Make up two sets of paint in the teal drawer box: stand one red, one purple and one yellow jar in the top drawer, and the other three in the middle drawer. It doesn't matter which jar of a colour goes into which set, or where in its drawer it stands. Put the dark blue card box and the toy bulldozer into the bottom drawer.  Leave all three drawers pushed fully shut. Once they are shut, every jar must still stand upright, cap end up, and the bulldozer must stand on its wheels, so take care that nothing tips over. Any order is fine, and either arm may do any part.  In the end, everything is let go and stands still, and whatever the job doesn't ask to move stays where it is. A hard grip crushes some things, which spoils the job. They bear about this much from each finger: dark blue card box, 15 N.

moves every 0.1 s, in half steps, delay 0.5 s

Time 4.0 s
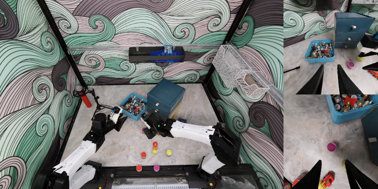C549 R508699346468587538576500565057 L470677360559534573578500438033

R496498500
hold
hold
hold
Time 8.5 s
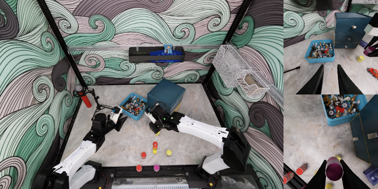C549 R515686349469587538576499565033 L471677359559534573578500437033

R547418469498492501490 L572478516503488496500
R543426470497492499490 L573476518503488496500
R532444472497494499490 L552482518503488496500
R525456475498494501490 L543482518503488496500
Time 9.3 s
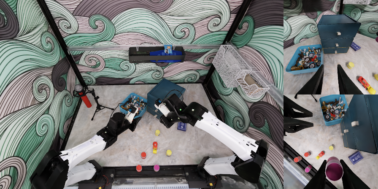C549 R528662345469587538575498566033 L495673358562535570574500433033

R507464487504496507490 L522496511499494498500
R505468488504496507490 L514498509499494498500
R503472489504496507490 L513498507
R502472490505496506490 L514500506
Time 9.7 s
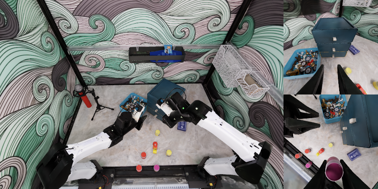C549 R531660343470589535574498567033 L502671358561534572576501435033

R502472490505496506490 L519504506
R502472490505496506490 L519502506
R501476493504496507490 L516502505
R499484494 L509502504
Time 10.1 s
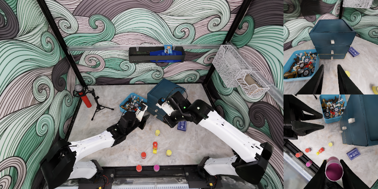C549 R532659343470589535574499567033 L506670359560534573577500436033

R498496496 L505506504
L502508504
R501504502 L502508504
R499504503 L504508503
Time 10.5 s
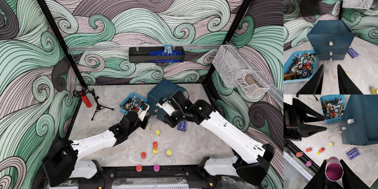C549 R532657342468588536574499568033 L508669359560534573577500437033

R499504503 L504508503
R499504503 L504506503
hold
hold
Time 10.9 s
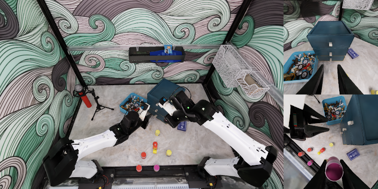C549 R532655341466587536573500569033 L509668359559533573578500437033

hold
hold
hold
hold
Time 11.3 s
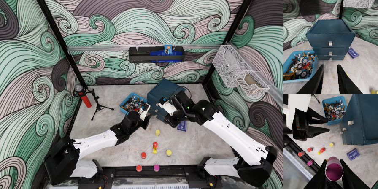C549 R532655342466587536573500569033 L509670360559534573578500437033

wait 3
L506500508
L510502515
L525508534
L536512551
L547510563
L549508571
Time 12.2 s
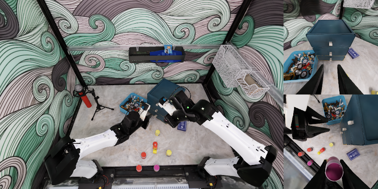C549 R532656342467587536573500568033 L509670360559534573578500438033

L531500549
L525498539
L521498532
L519498533
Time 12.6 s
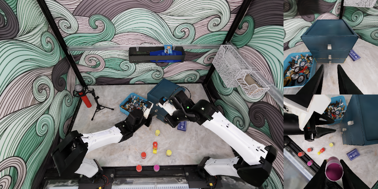C549 R532656342466587536573500568033 L515671365558535573578500438033

L515502528
L504506516
L498506510
L496508505
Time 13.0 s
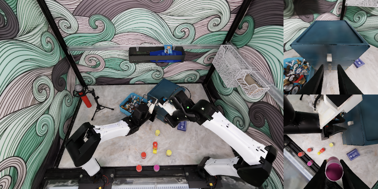C549 R532655342466587536573500568033 L521672373558534574579499438033

L495510503
L495508503
L497508499
L499506498
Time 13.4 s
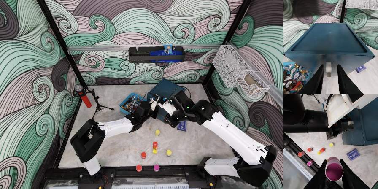C549 R532655342466587536573500568033 L524671377558533574579499438033

L499506498
L499506498500500500468
L499506498500500500468
L499506498500500500487
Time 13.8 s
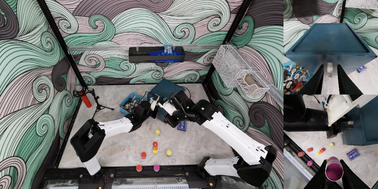C549 R532655342466587536573500568033 L524671378559533574578499438033

L501504497500500500489
L501506497500500500489
L501506497500500500489
L494506489
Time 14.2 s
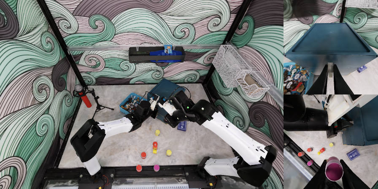C549 R532656342466587536573500568033 L524671378559533574578500438013

L489506483
L470506464
L452508444
L438508426495500503490
L435508424493498504490
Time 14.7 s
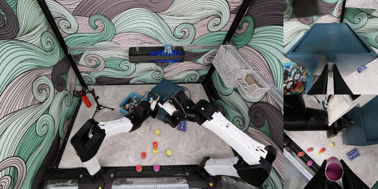C549 R532656342466587536573500568033 L524671378559533574578500438013

L440508430496498505490
L443508431496498505490
L444508432496498505490
L448508435495498503490
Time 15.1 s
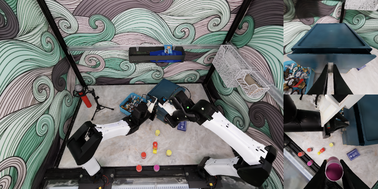C549 R532656342466587536573500568033 L519672373560530574578500438013

L460508451493498504490
L467508459495500503490
L472508465496500505490
L472508465
